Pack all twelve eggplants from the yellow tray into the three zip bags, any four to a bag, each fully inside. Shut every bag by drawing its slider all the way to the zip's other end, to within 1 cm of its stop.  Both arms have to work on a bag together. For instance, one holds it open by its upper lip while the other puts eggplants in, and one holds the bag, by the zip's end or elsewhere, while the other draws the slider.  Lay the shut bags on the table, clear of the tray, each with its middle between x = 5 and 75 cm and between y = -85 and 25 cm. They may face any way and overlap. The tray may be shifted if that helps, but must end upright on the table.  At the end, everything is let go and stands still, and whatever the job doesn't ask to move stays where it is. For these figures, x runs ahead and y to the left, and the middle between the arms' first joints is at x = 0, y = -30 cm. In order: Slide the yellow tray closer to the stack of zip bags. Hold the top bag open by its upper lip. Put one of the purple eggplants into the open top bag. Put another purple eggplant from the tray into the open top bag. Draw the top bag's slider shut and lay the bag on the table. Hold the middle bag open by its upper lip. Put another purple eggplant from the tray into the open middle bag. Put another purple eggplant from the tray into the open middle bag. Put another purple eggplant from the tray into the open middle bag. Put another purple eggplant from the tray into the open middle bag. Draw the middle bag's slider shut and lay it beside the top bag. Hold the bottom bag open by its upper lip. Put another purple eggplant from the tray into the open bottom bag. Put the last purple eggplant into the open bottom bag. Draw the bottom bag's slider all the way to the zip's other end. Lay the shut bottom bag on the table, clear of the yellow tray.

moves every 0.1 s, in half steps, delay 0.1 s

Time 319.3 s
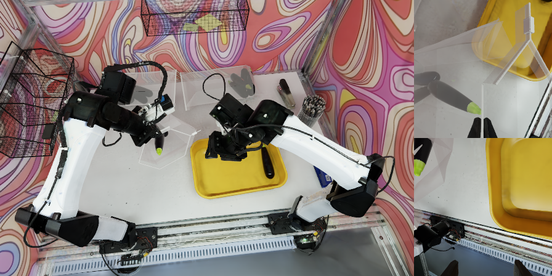C560 R502656321455589504589545507051 L459646338542587524552498415001

R575544515528506474500
R571542512526506474500
R571544514526506474500
R573546514528506474500
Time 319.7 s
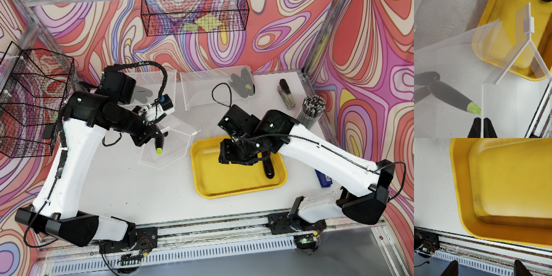C560 R512663321467593513594533508051 L459646338542587524552498415001

R569544512526506476500
R571542512528506474500
R573542514530506475500
R569540514528504474500
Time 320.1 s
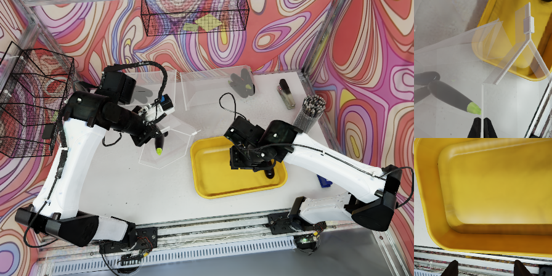C560 R522671322479595522598520508051 L459646338542587524552498415001

R573542514528506474500
R575542515529506472500
R573542512527506472500
R575540511529504472500
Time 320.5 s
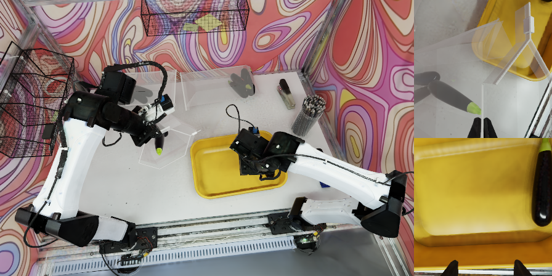C560 R532679322492595530600506507051 L459646338542587524552498415001

R573538512528504474500
R571536512526504474500
R553520513522504482500
R543516512521502484500
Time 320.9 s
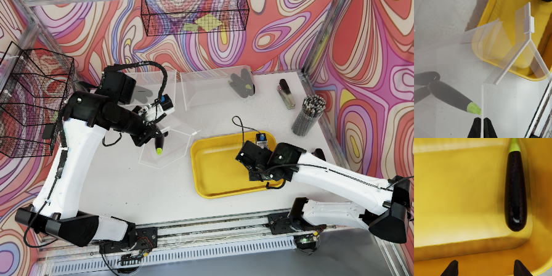C560 R542686322504593538600494506051 L459646338542587524552498415001

R541514510519502486500
R543516508518502483500
R539514507515502485500
R536510507515502487500
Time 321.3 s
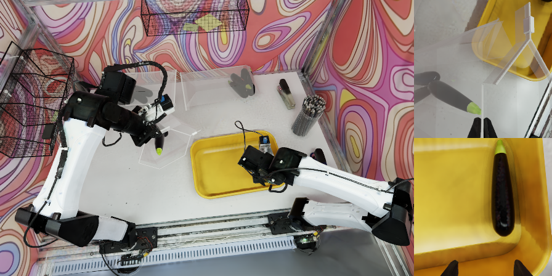C560 R546689323509590542599488504051 L459646338542587524552498415001

R534510505515502489500
R532508505515502489500
R532508505513502489500
R532510505513502489500
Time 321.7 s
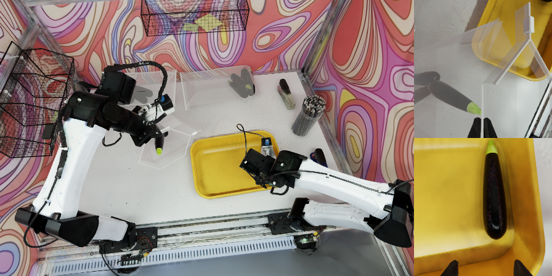C560 R549691323512589544599485504051 L459646338542587524552498415001

R526506504513502491500
R522502504511502491500
R518498506511502493500
R518500506509502493500
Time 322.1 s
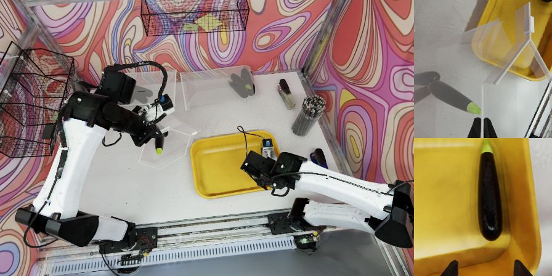C560 R550692323514588545598483504051 L459646338542587524552498415001

R518500506508502495500
R518500504508502495500
R514500503508502495500
R510498503506502497500
